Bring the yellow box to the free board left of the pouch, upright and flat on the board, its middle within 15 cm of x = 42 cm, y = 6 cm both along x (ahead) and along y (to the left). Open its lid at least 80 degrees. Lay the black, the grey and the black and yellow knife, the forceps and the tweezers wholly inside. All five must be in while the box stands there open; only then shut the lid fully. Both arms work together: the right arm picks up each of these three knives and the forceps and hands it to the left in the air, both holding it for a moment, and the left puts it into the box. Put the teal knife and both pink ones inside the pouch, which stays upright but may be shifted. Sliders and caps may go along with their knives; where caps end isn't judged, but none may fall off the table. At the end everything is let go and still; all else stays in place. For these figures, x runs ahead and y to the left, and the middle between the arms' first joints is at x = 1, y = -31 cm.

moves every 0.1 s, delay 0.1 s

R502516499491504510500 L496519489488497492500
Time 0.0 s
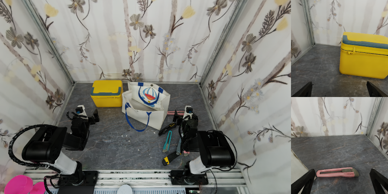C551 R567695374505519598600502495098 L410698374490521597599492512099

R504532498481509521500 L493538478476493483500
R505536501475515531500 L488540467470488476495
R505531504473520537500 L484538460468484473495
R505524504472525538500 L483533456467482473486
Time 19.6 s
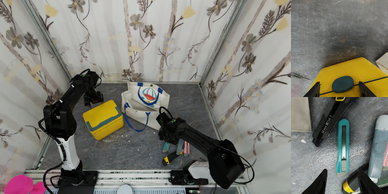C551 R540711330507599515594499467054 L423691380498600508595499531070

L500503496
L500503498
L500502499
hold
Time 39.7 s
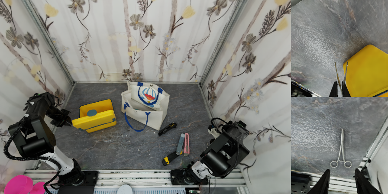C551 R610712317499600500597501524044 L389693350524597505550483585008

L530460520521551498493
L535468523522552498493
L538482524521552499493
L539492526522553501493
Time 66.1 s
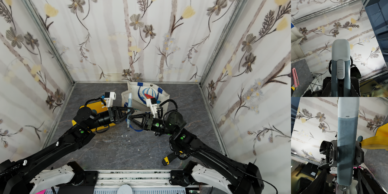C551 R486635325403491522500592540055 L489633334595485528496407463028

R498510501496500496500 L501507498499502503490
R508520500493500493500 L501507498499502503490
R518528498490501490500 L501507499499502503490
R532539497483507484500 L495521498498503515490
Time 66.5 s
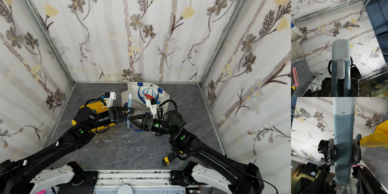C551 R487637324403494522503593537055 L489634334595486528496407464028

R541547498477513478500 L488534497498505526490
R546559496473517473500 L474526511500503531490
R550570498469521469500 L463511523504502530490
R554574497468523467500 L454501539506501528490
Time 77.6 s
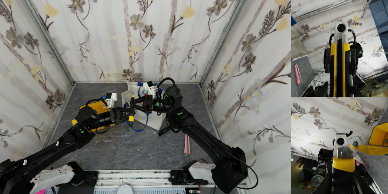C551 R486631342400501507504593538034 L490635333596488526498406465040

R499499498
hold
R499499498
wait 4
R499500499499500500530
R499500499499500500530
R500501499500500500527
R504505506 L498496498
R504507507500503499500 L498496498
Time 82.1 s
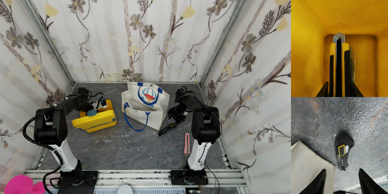C551 R550710361479597486555500416058 L421713375530594518536507407039

L505515480490501497516
L505514481491501497514
L505512483492501497500
L504508487493500498500
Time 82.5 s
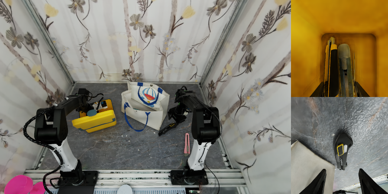C551 R550710360479597485555499416058 L421715373530594515536504407054

L503503492496500498500
L502502495497500499500
L502502496
L501502496
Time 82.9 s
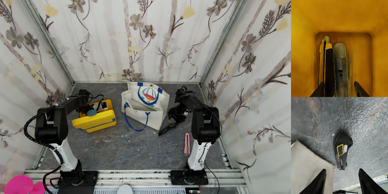C551 R550710360479597485555499416058 L422716372531594512535501406054

L501502496
L501502497
L501502497
L501501497
L501501497
L501501497
L500501497
L500501498
L500501498
L500501498
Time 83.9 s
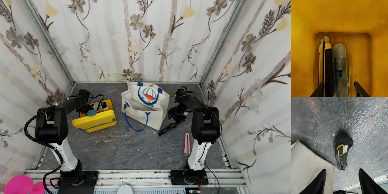C551 R550710360479597486555500416058 L422716372532594512535500406054

L500501498
L500501498
L500501498
L500501498
R497509502502502500500 L502492492497498499500
R496518505504504501500 L504482486494497498500
R496529502503504500500 L509466486491488492500
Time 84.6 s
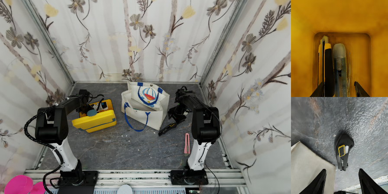C551 R550712361479597487554501416058 L422716370532594509535497406054

R495534500 L514452491490479487500
R495531500501501500500 L524434506493470482500
R496527499500500500500 L534418521497464480500
R497519499 L545408530501463477500
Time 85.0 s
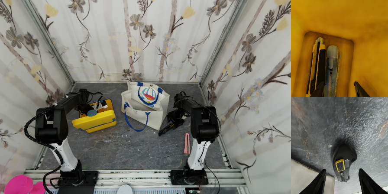C551 R550721360479597488552500415058 L427708365541591499550477417054

R497515498500500501500 L552404532502464476500
R497511496499500501500 L554405529502467474500
R497510495498500500500 L552406526502469473500
R497507495 L550403518504472471500
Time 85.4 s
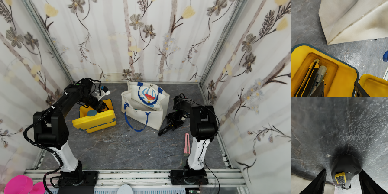C551 R550725360479597488552501415058 L446684371559580509568457441054

R497505495 L548397512506474470500
R497505495498499500460 L546389504510477468505
R497505495498499500460 L544382499513480466505
R497505495498499500462 L540381486514483462507
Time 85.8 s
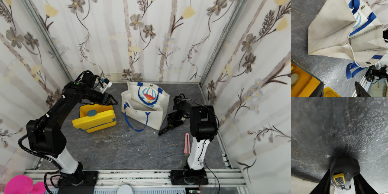C551 R549725360478597488552501414038 L459666369571568518568439459058

R498505495498499500463 L537385474514486458500
R497495492497497501463 L531401462512491456506
R497485488496495502463 L526409456513494455500
R494470485501487507490 L519423455514498456506
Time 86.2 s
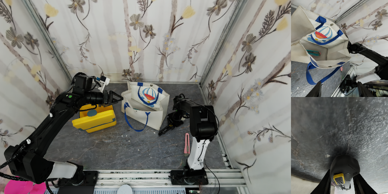C551 R549725359479597487552500415037 L471646356586542529550419469066

R492454484506480512490 L514430455515500457505
R484433479514477518490 L509439456515501459507
R477418472519476523490 L505446453515502461505
R469414463521478525490 L503458458515502468500
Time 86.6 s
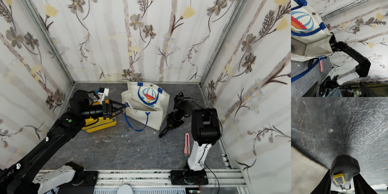C551 R546715355471595488566510425037 L477644340595515527522406476074

R463417460520481527490 L500466467514501475500
R459421460521483528490 L496461482516499481500
R455422461522483529490 L493456493517496484500
R451419467526482531490 L492451498518495486500
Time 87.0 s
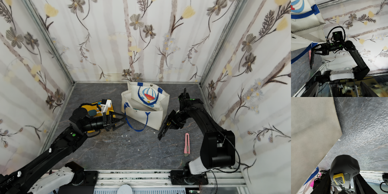C551 R535688343448586504571545446037 L480647330598502521507402480075

R449416473529481533490 L492454498518495488500
R446414484532479535490 L492457497518495489500
R444411493535477537490 L492458497518495489500
R441410504537474538490 L493461497517496490500
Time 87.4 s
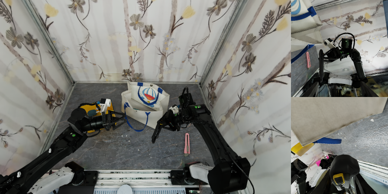C551 R521670336428568510563571470037 L479645330597499523504403477075

R440405509539473539490 L495469498514497492500
R440404511539472540490 L497478500510498494500
R442407510537471539490 L498484500508499496500
R450417508532473534490 L499488500506500497500
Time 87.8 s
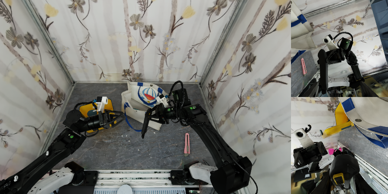C551 R503651338408539504539592505037 L478639330596491525500405468075

R457423505529475530490 L499491499504500498500
R469437502523481523490 L500495499
R479450500518486518490 L500498500
R490460497514491513490
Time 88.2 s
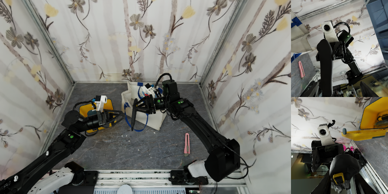C551 R489640342402518489514596526037 L478636330596488525498407464075

R497466495512494510490
R501467494512496508490
R502469494511496507490
R502470494511497507490
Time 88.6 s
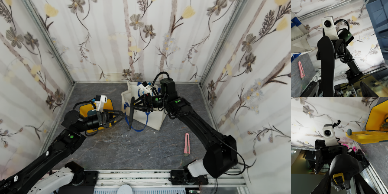C551 R487638343402514485509596528037 L478636330596488525497407464075

R503472495510497506490
R503477495509498505490
R503483496506499504490
R503490497505500502490
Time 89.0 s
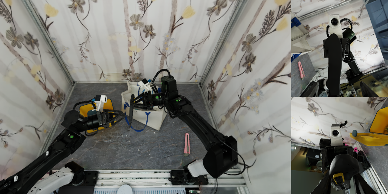C551 R486633342402511484505594534037 L478636330596488525497407464075

R503494498503500501490
R502497498
R501499499
hold
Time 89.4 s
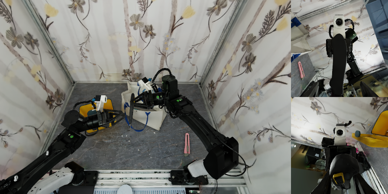C551 R487630341402509483503593537037 L478636330596488525497407464075

hold
hold
hold
hold
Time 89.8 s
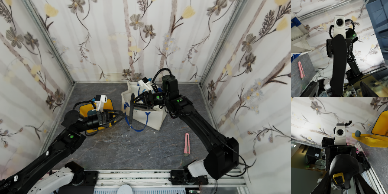C551 R487630341402510483503593537037 L478636330596488525497407464075

hold
hold
hold
L506495504500499500500
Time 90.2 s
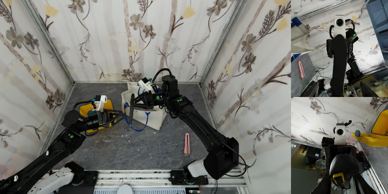C551 R487631341402510483503593537037 L478636330596488525498407464075

L512491508500497500500
L520489510501497500500
L524491510502497499500
L523498510501497499500
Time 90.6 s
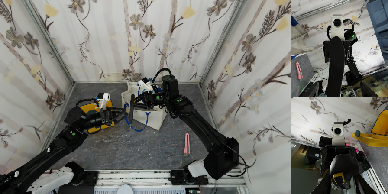C551 R487631341402510483503593537037 L483633331596488524497406465075

L520502509501497499500
L513501506503498499500
L508497503504498498500
L504494501505498498490
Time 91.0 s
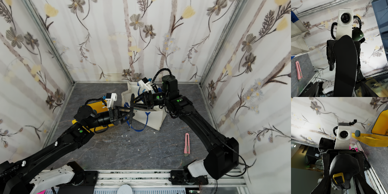C551 R487631341402510483503593537037 L490637333597491524499405468075

L502494500505499498490
L501494500504499498460
L500494500504499498460
L500494500504499498460
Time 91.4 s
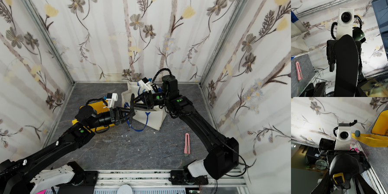C551 R487631341402510483503593536037 L490635333597490524499406465037

L500498501501499499464
L500499501500499499465
L500499501499499499465
L500499501499499499465
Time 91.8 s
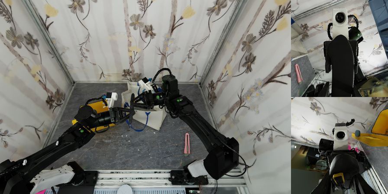C551 R487630341402510483503593535037 L490635333597489524499407463036

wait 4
R500501500502500500530
R500501501502500500530
R500500501501500500525
L500503499501501501469
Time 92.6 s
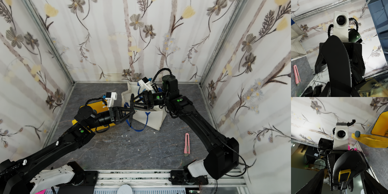C551 R487630341402510483502591540065 L490634334596488526497406466032

R500501500495501499500 L500503498502501502469
R500501500495501499500 L500503498502501502469
R511505501494501498500 L500503498
R523509502493501496500 L500502498
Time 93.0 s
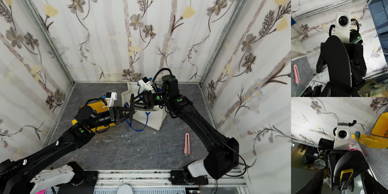C551 R487630341402510484503592539065 L490635334596488526498406466032

R538523502494511488500 L499515501505501513490
R547533500495520481500 L497529505507501526490
R555549490496524473500 L489523522511499533490
R560565484496525468500 L480511539514497534490
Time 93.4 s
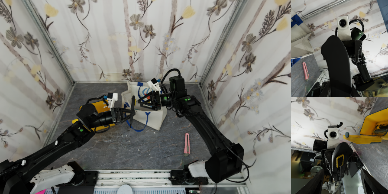C551 R500635343402522501521591536065 L490639336597504526514409461032

R563582483492524464500 L472509558516496533490
R565590484488523462500 L469514566516497533490
R566588485488521461500 L464527565514500532490
R568584483488519461500 L460533561514502531490
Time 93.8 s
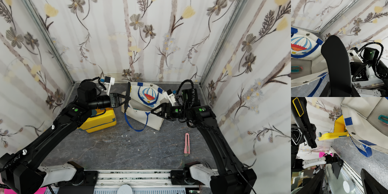C551 R517653340416549523553581525065 L482638356590524536541424450032

R569579482488517461500 L452542546512505530490
R571576481488516461500 L446546535511508529490
R572573481487514462494 L441552519509511529490
R573571481487514462494 L439555509507513529490
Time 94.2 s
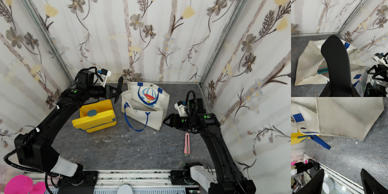C551 R537675338445577533582557506064 L465651375578547541562446443031

R573568481487513462494 L440558497505516528490
R573565480487512463500 L440560490505517528490
R568558481488510467500 L439562485504518529490
R562552482488509470500 L439565481504520530490
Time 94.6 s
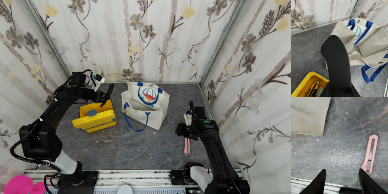C551 R559695333480594528596524487058 L445668378567565537568468433031

R544542482489507479500 L444573478500522530490
R529535481488505487500 L448578477498523530490
R516523485491503493500 L462576479497524528490
R508514489493501496500 L474572482497524525490
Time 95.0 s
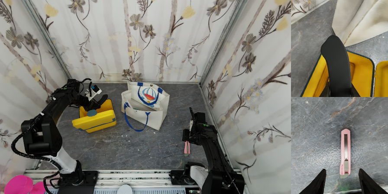C551 R572708329502598521598503478058 L426691373549583526558492419031

R504509490495500498500 L485564487497522522490
R502508490494500499500 L491559491498520519490
R501509489494500500500 L500549489497516514490
R500509488494501500500 L505540486495512509490
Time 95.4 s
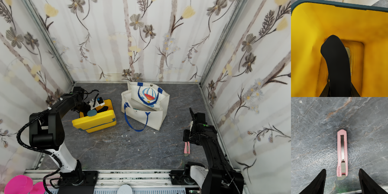C551 R573708329504598521598501479058 L422709370535592516541500409031

R500508489494501500500 L504525488495507505490
R500505492495500500500 L502514491496503502490
R500503494497500500500 L501509492496501501490
R499501496 L501508490495500500490
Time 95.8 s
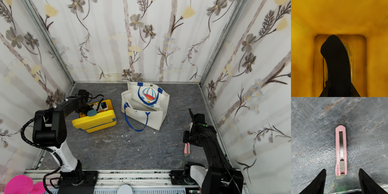C551 R573710328504598517598500478058 L423713370532594514536502407031

R499500497 L502508489494500500520
L502508488494500499520
L502507489494500499518
L502506491495500499500
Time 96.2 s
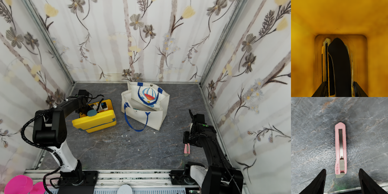C551 R573710327504599516598500478058 L423714370532594514535502406050

L502504493496500499500
L502502494
L501500496
L501500498
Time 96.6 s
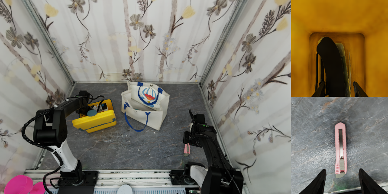C551 R573710327504599516598500478058 L423715368532594510535499406050

hold
hold
R502507511503501500500 L499490501499498500500
R503513521506501500500 L497482502497497500500
R503524520505501500500 L495468511502490501500
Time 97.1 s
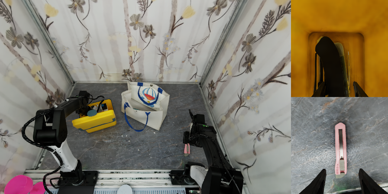C551 R573712327504598517598500478058 L423715367532594509535497406050

R502531517505500500500 L494457521508484502500
R501529511503500500500 L495445524514477503500
R500523509 L497431527519472505500
R500515510503500500500 L500417531526469505500
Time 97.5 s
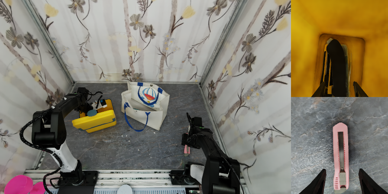C551 R573721328504599515598499478058 L423706370529594516547500412050

R500512509 L501410535529466505500
R500510506501501501500 L500404538534462503500
R500509503 L499398543538459502500
R500506503 L499394540543456499500
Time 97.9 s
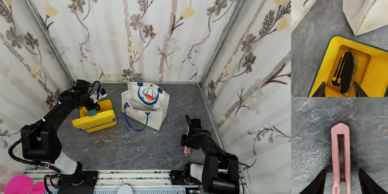C551 R573725328504599516598499478058 L427684376517589542568521430050

R499504503 L499389535547455496500
R499503504500500501460 L498389519552456493505
R499503504500500501460 L496386506555457490505
R499503503500500501461 L492392483558459486507
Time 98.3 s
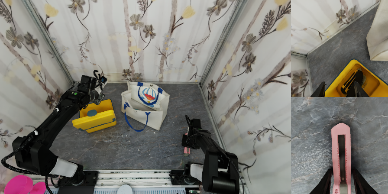C551 R573725328504599516598500478034 L433660382497568573585540465054

R500503502500500500472 L488401464559461482505
R498493493496499501472 L483424446557464477507
R496483484492498502472 L479437437556467473505
R492463488493494503490 L476459437549472471507
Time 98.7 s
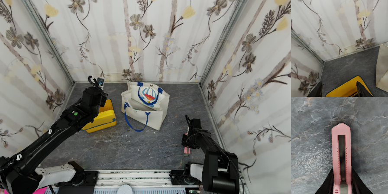C551 R573725328503599515598500478029 L438642369482529594592539506063

R488445496496489503490 L474474440542476469505
R478430512502485504490 L474491448533480470506
R469424520504481506490 L475503453526483472500
R460424524505480507490 L480511465517488479500
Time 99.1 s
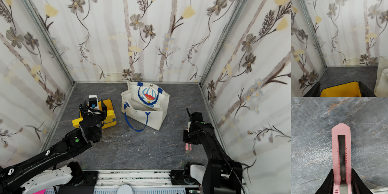C551 R569705332501599517599501490029 L437646350472500596595515527072

R457426525505480508490 L486515474510492486500
R454430526504480508490 L487503484508494489500
R453432526504480507490 L487493490507494490500
R452433527506480506490 L487486494506494490500
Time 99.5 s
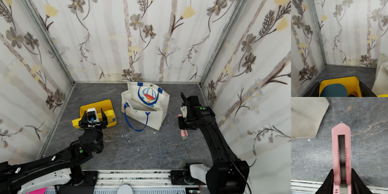C551 R557684343492597524599506508029 L437653345471497596595511530072

R450433528508479506490 L489486495505495490500
R448435529509479506490 L490488495504496492500
R446437531510479506490 L490488495504496492500
R439444534512477506490 L492489496504497493500
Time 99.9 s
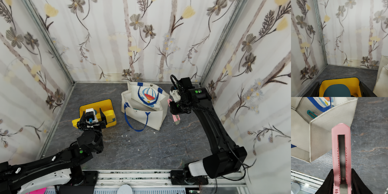C551 R541663355482593532595508530029 L435652344468496595594507532072

R434450536513476505490 L495492498503498494500
R431469536512475504490 L498494499502499496500
R432484536511475503490 L500496500
R448501526506480501490 L500497500
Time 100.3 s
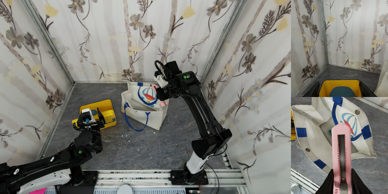C551 R518650370469587537584506555029 L433650344465495593594502535072

R460507521504485501490 L501498500
R477500512504491502490
R486492506505494503490
R490486504506496504490
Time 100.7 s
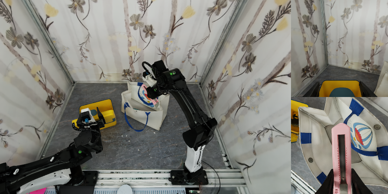C551 R510655374468589533578505562029 L433649343465495593594501535072

R491485503506496505490
R491485503506496505490
R491485502505496504490
R493487501504497504490
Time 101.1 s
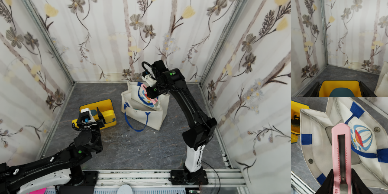C551 R509655375467588534577505564029 L433649343465495593594500535072

R495489500503498503490
R497495500
R500497499
R500497499
